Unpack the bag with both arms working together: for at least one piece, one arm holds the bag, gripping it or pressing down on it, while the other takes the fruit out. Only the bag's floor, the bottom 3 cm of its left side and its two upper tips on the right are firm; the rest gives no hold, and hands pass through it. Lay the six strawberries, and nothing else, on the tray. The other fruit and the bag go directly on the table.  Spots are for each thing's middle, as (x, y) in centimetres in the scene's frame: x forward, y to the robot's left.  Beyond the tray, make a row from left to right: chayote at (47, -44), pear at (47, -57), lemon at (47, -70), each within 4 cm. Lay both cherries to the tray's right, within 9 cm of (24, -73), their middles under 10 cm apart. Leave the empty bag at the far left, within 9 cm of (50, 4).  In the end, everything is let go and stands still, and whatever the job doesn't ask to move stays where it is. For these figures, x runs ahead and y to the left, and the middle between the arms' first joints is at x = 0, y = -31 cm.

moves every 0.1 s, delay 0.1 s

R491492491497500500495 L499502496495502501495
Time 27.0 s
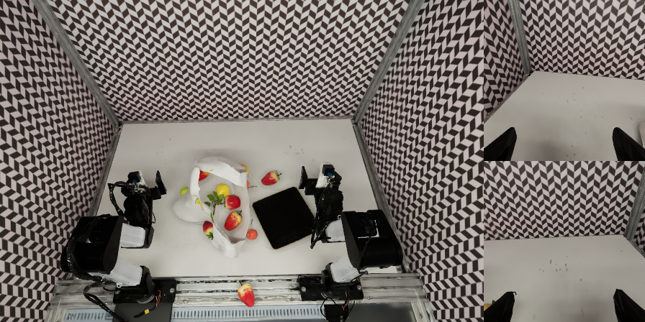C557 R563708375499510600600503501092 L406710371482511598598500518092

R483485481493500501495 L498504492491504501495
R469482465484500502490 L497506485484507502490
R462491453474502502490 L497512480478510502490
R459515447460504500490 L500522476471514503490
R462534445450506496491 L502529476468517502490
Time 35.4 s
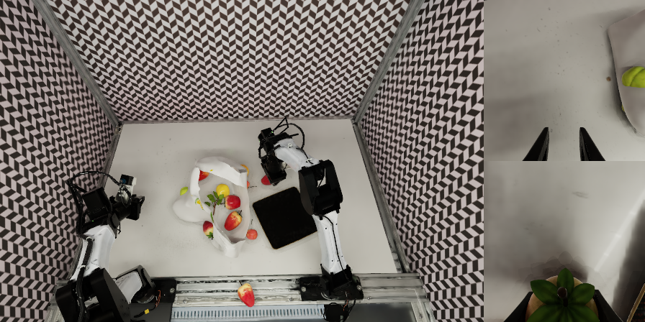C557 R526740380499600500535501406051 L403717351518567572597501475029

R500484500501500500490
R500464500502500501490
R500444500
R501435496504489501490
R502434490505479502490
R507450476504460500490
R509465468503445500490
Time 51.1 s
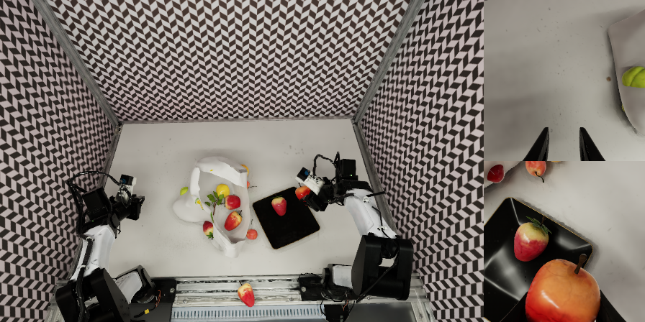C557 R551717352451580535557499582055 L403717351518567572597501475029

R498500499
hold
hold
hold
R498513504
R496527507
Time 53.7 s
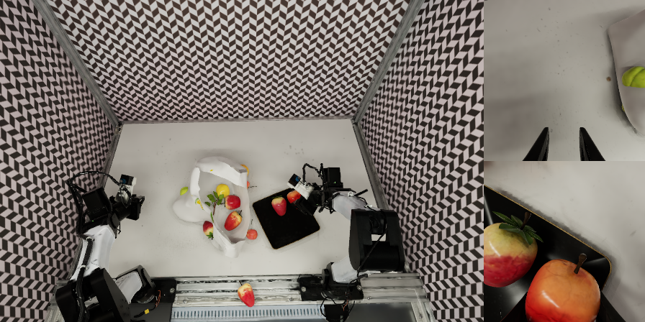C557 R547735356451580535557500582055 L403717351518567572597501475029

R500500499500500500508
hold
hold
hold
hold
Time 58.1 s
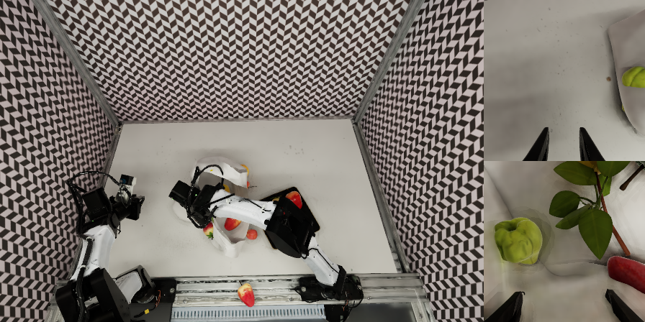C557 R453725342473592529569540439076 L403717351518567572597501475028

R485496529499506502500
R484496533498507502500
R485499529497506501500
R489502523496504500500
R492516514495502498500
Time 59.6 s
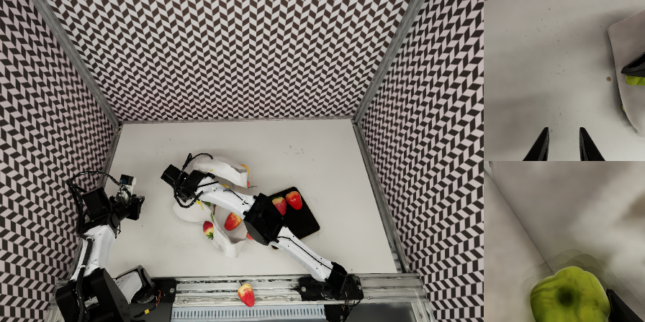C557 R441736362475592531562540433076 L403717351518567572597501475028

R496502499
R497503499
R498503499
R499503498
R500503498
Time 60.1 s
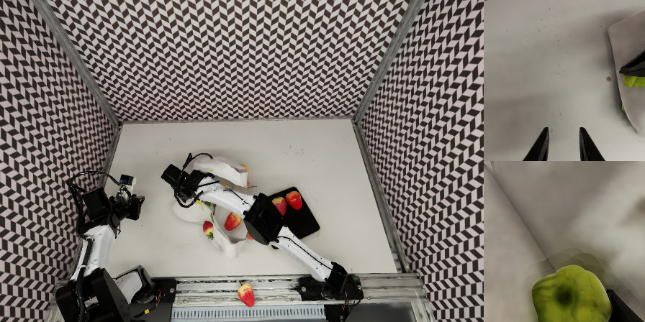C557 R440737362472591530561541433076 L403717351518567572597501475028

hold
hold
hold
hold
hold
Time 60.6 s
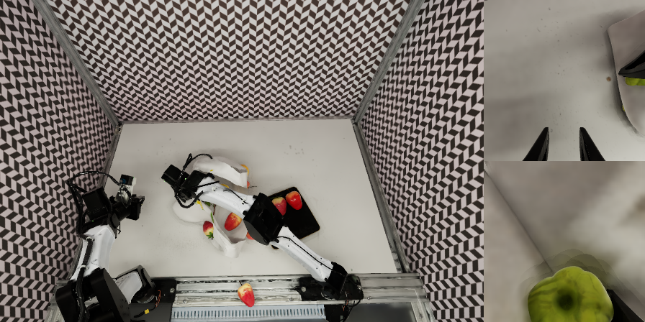C557 R440737361472591530562541433076 L403717351518567572597501475028

hold
R500499500500500500460
R500499500500500500460
R500499500500500500460
R500498500500500500460
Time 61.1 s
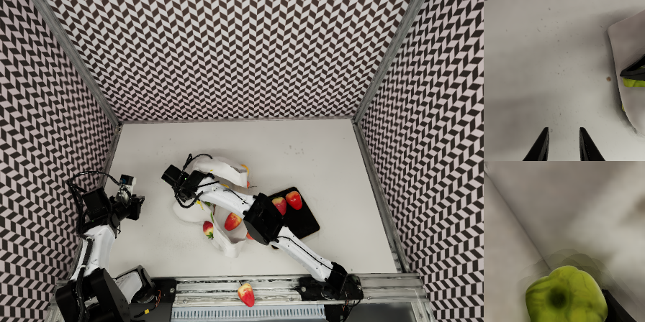C557 R440737361472591530562541433067 L403717351518567572597501475028

R500499500500500500460
R502492497
R505484495
R507477492
R509470490
R507471493
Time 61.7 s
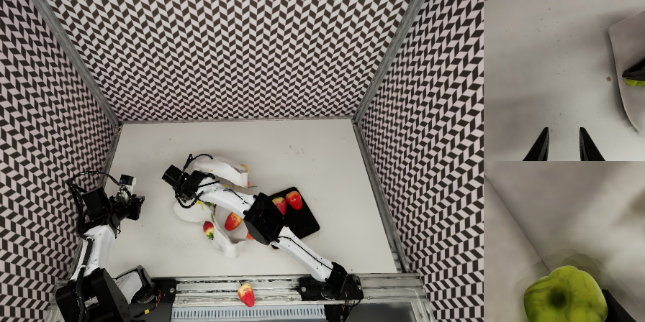C557 R442737360474592529562538432067 L403717351518567572597501475028

R503472497
R500476499
R500480499
R500480499
R500480499
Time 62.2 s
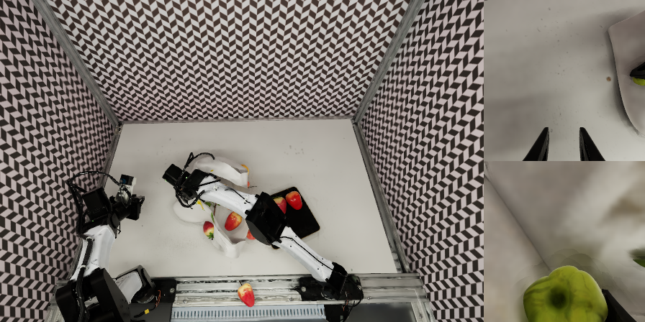C557 R443735360475592528563538432067 L403717351518567572597501475028

R499481500
R499485500
R499494500
hold
R500503499
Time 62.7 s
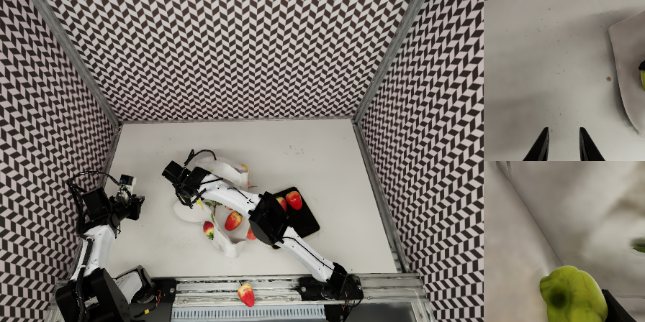C557 R443729360472591530561541432067 L403717351518567572597501475028

R500503499
R499503499
R500503499
R500503500
R500503500
R499503499
R500503499
R500503500
R500502500
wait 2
R501489500501500501490
R501477498501500502490
R506460493
R511443487502500503490
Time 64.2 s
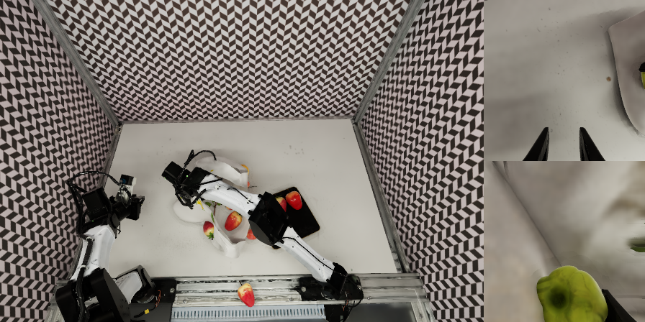C557 R444729359474592529562539432067 L403717351518567572597501475028

R519435479507501504490
R527437472511501503490
R540453463516503501490
R543466461522504502490
R552478470521504502490
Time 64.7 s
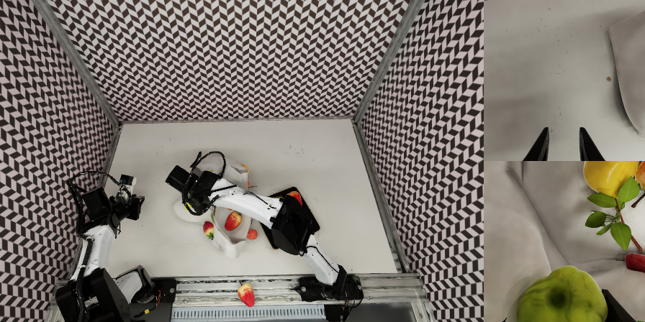C557 R459712344476589539563545437067 L403717351518567572597501475028

R555479483520503504490
R560479502514502506490
R567482512509500506490
R570487521503497505490
R571493524498494504490
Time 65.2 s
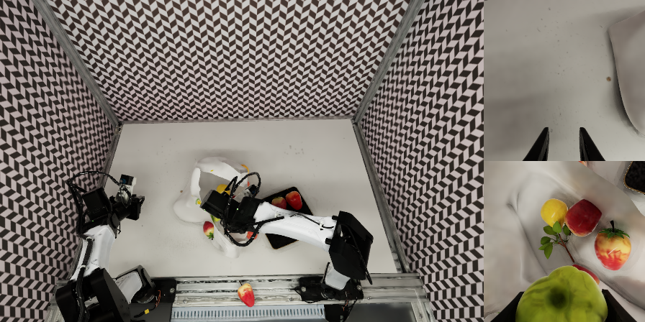C557 R488707338476582551561554442067 L403717351518567572597501475028

R564504530493490502490
R558514534489487500490
R546517544489486500490
R538515550489485500490
R523514559490485501490
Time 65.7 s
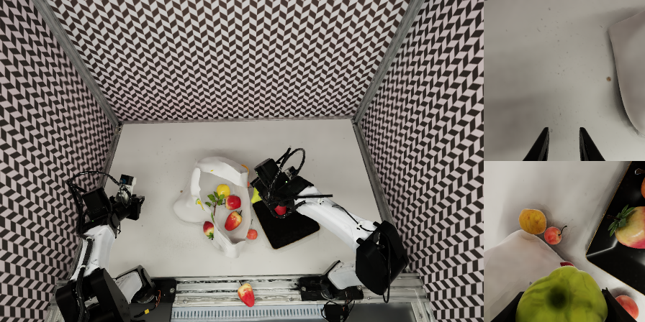C557 R517711357476588542560547436067 L403717351518567572597501475028

R513509568492487502490
R506508572494489503490
R506511572494491502490
R506517562494492502490
R506522551493493501490
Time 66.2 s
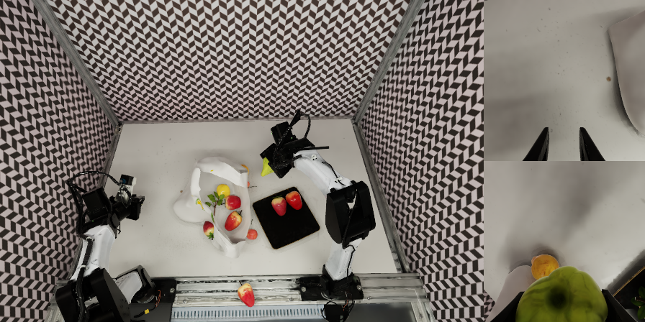C557 R523715389474590534564543436067 L403717351518567572597501475028

R504529528494494501490
R501534514495495501490
R500537502496496502490
R499538502498496502490
R500536502499497502490
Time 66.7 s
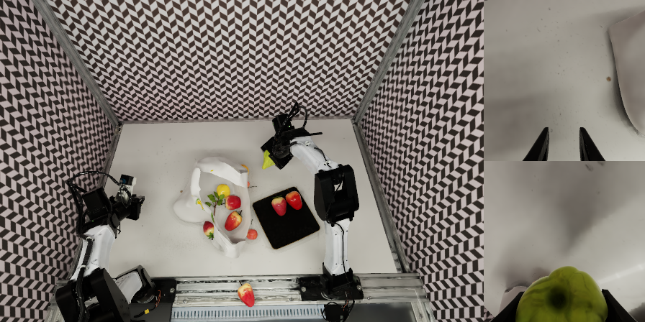C557 R524726395474592529566539436067 L403717351518567572597501475028

R500531505500498503490
R499522506501498503490
R499516507501498503490
R500512506500498503490
R500512504499498502490
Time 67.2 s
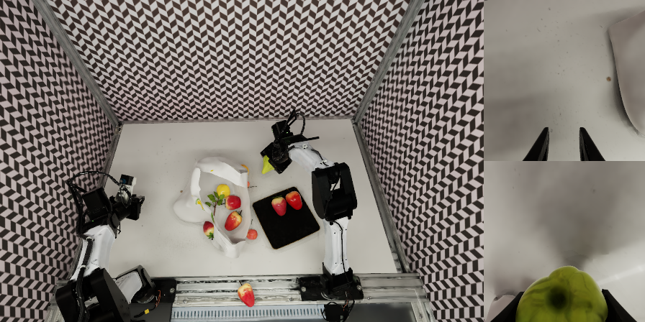C557 R523731396473592530566540436067 L403717351518567572597501475028

R501512502499498502490
R501511502
R501510502
R501510501498498502490
R501509501
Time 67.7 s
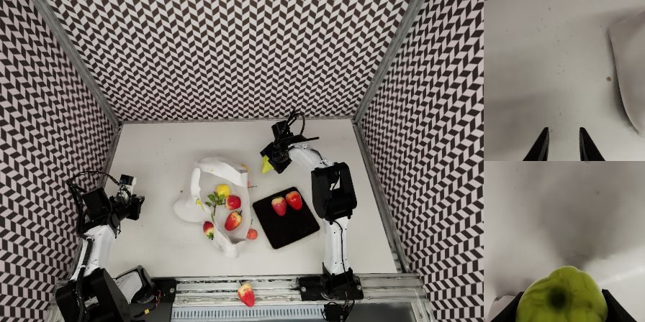C557 R523732396473592530566540437067 L403717351518567572597501475028

R500507500
hold
R498498501
R499497501
R500497501
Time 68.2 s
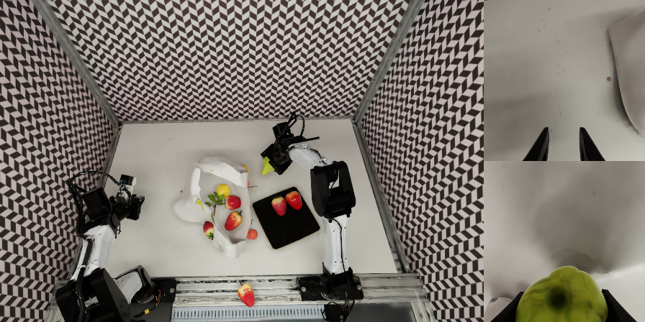C557 R524735396471592527567540437067 L403717351518567572597501475028

R500498501
R500498501
R500498501
R500498501
R500498501
R500498501
R500503501
R500508501
R500510501
R500513500
R501513497499500499516
R502514495498500499516
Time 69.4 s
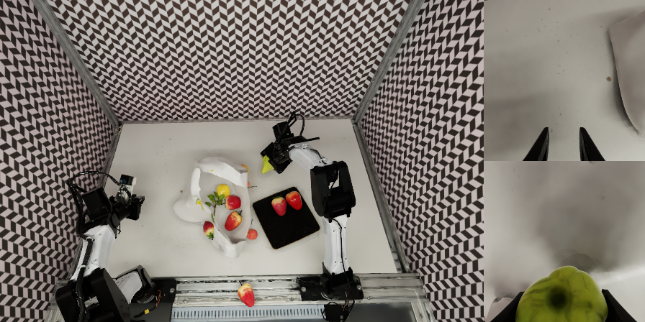C557 R523735398470591530566542438067 L403717351518567572597501475028

R502512495498501499514
R502511495
R502510495
R502510495
R502498495499500499500 L511502504498500501500
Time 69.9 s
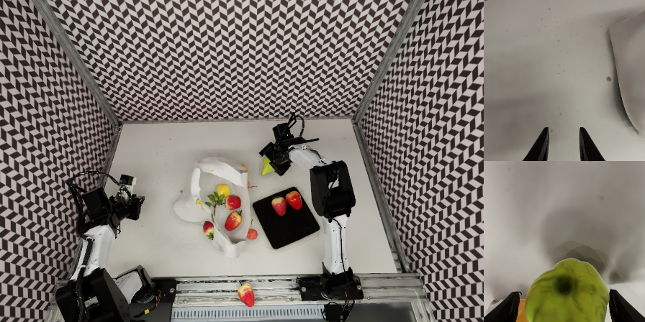C557 R523736397471591529566541438082 L403717351518567572597501475028

R503485497501500500500 L523503508496499501500
R507468492 L542506514493498501500
R512453487 L550507518491494502500
R514444480504495499500 L550508522490490503500
R514442476507490498500 L544506525491487504500
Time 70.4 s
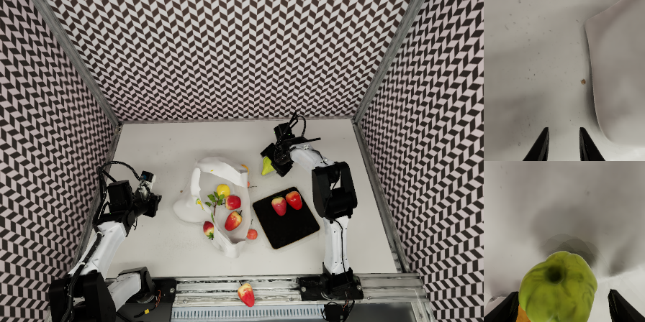C557 R526730394471591529567541437082 L423721354522575563595499468028

R511452458511473494487 L528511523495485503500
R508464442514458490487 L518518520497486503500
R506474432518446486493 L504530514500488502500
R502475432522439485500 L499536512501491502500
R496477436525436484500 L497533508503494501500
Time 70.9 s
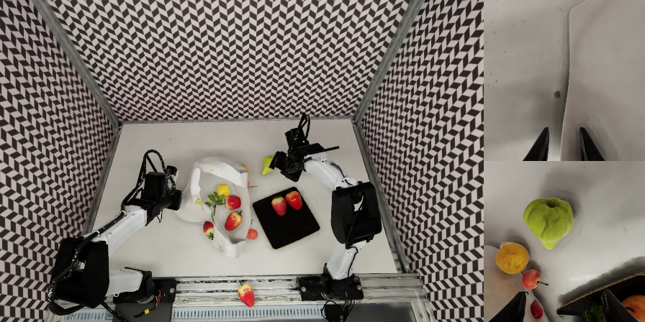C557 R531719373469591528590538479069 L433731359514580558597499478028

R491480438527434484500 L498527506503496501500
R480486438527432483500 L500514508505497500500
R474491438526432483500 L501507508505498500500
R467500443522433481500 L500503506504499500500
R465508447519435479500 L500503503
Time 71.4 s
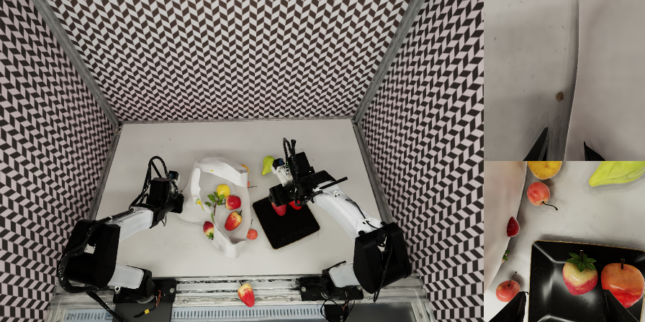C557 R525717347464590525578514561069 L433738361513579560598499480028

R463508461516437478500 L499504501
R465506471513439477500 L499505499
R466502485510440478500 L499506498
R464498493507439478500 L498507497
R464495497503439480500 L499506498
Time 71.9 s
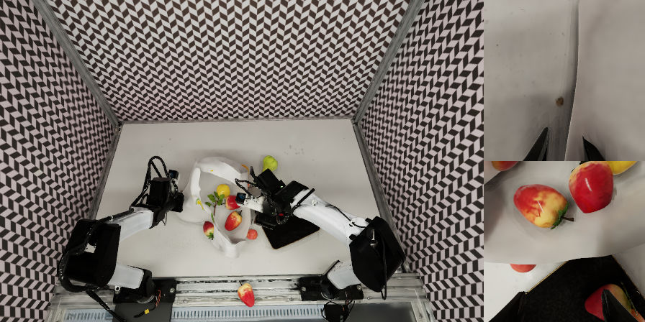C557 R509721336472595513518492598069 L433738361513578561598499480028

R466496497500438481500 L499503499
R469497496495437482500
R472497495492437483500
R479497493490444486500 L500500500500500500495
R487496490488451488500 L500500500500500500495
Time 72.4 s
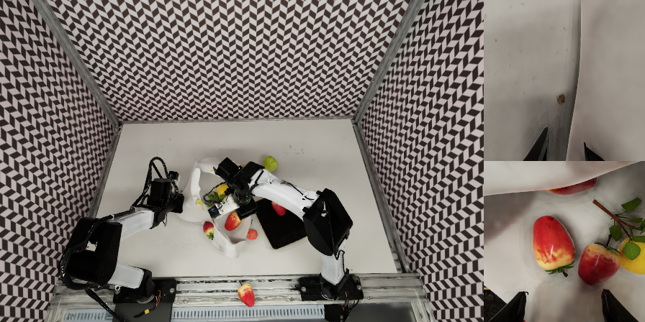C557 R488721341488599498440494579069 L432739361512579561598500481026

R500495485489467490500 L500500500500500500490
R507494482491480493500 L500500500500500500490
R511495480492489495500 L500500500500500500490
R509494482494493496500 L500500500500500500492
R506494485495496497500 L500500500500500500494
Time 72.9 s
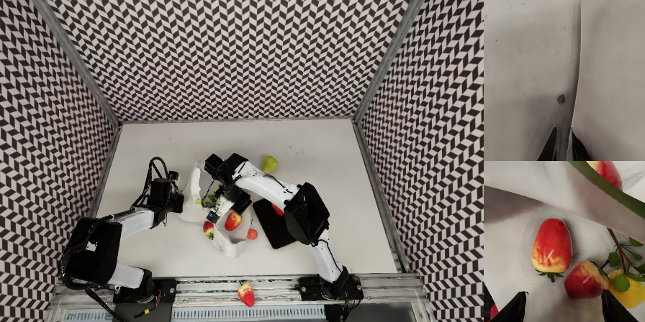C557 R487722341497600491421503561069 L432739361512579561598500481008

R504494486495497498500 L500500500500500500495
R503494489496498499500 L500500500500500500495
R501495493
R500495497
R499496499
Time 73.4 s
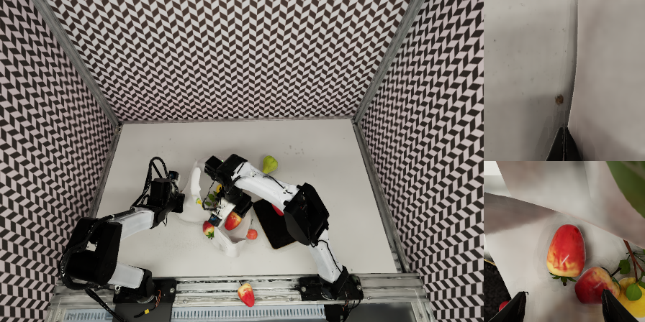C557 R489721338499599487419507559069 L433739361513578561598499481001

R499497500
R499498501 L498501499500500502505
R499498501 L498501499
R499498501 L498501499
R499498501 L498501499
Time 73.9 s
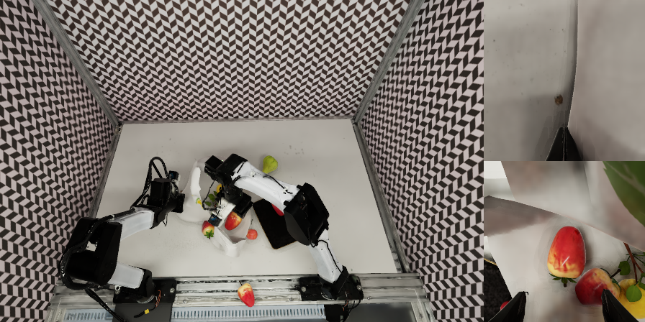C557 R488721337499599486419508559069 L433739361513578561598498481002

R499498501 L498501499
L498501499
L498501499
L498501499
L498501499
L498501499
R501512501505504500500 L498501499
R503525501509508499500 L498501499
R504540501510509499500 L498501499
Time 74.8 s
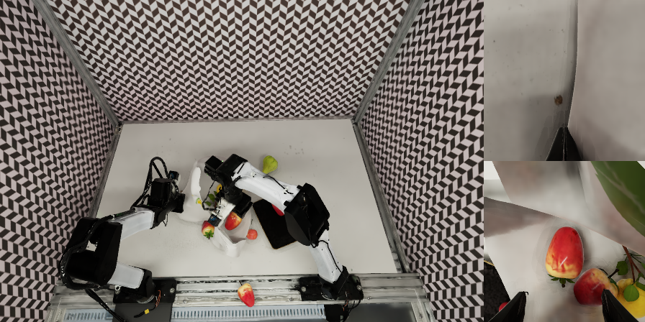C557 R489722336498599488420506560069 L433739361513578561598499481002

R502548505510509499500 L498501499
R498544510508507500500 L498501499
R496535512507505501500 L498501499
R496526511505504501500
R500524507503503499500
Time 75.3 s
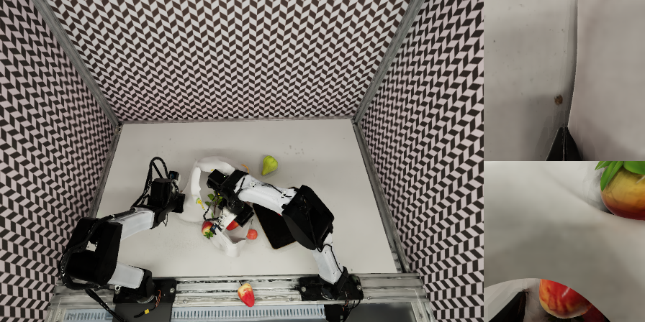C557 R488734337496600496424500565069 L433739361513578561598499481002

R503521503501502497500
R505519502500502496500
R506518501500502496500
R507519500499502495500
R507519499499502495500
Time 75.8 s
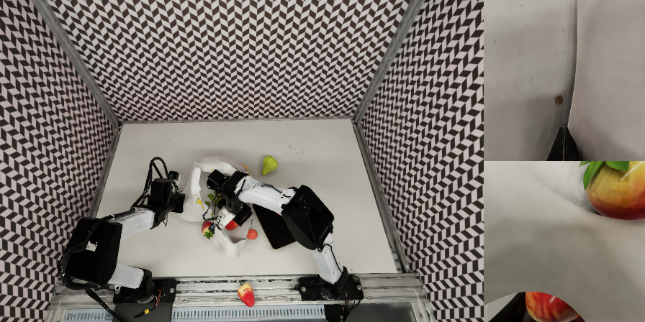C557 R487735338494600498424497565069 L433739361512578561598499481002

R508518499499502495500
R507517499499501495500
R505512499499501496500
R502505500
hold
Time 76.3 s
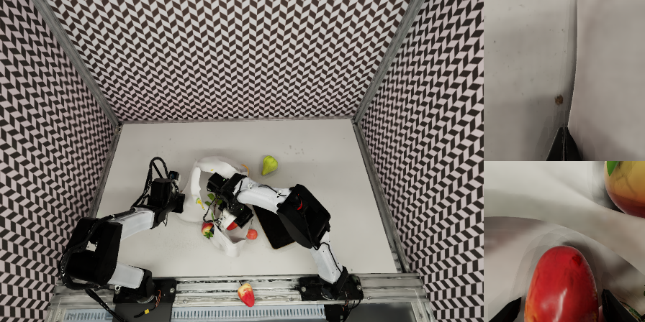C557 R489739338499600497425501566069 L433739361512578561598500481002

hold
hold
R500499500500499501460
R500499500500499501460
R500499500500499501460
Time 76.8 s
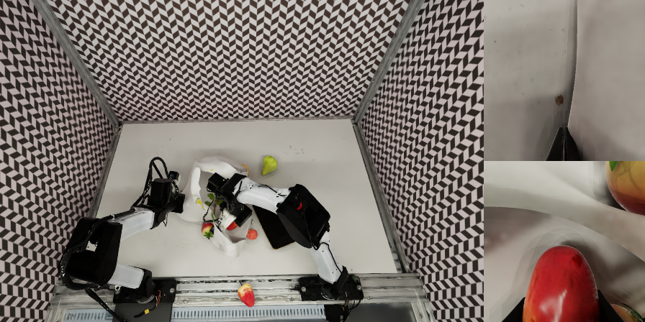C557 R489739338499600497426501567053 L433739361512578561598500481002

R500499500500500500460
R500499500500500500460
R500499500500500500460
R499491500501500501490
R499484501
R499465501501500502490
R499447501502500502490
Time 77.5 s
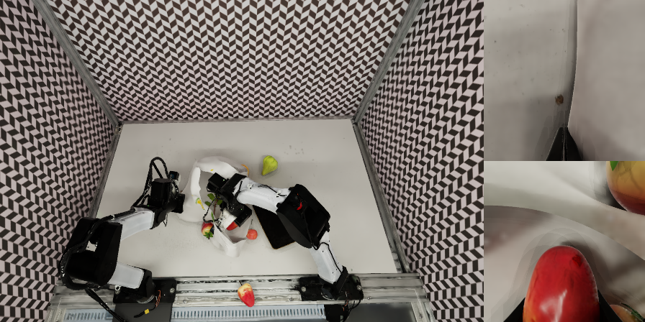C557 R489739337499600497426502567051 L433739361512578561598500481002

R502439500503509504490
R507440497504519505490
R516459491503537504490
R521476489502551505490
R527490488501561505490
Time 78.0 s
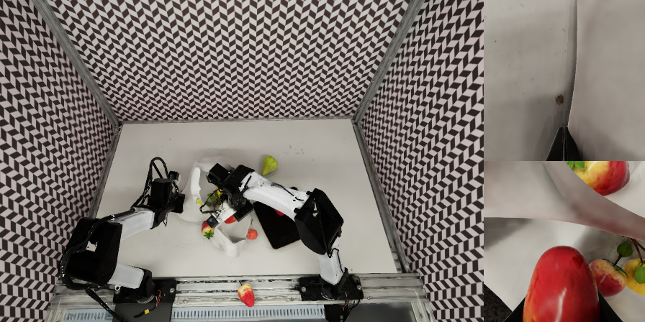C557 R491723337494600501440496580051 L433739361512578561598500481002

R527495492502566507490
R530492499503569510490
R534489502504570512490
R541486508504571513490
R544484511503571513490
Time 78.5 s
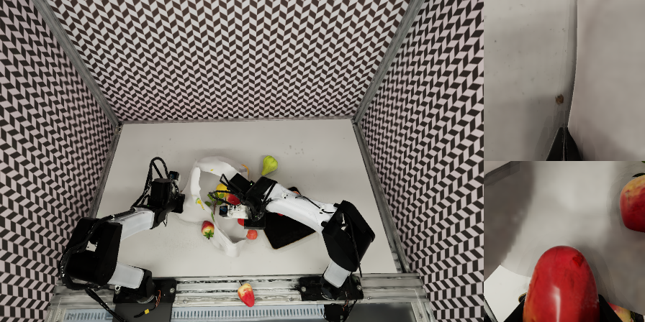C557 R509723330493600505521496598051 L433739361512578561598500481002

R536485517502570512490
R526487522500569512490
R511490524499559510490
R503493523499550508490
R497494518500533507490
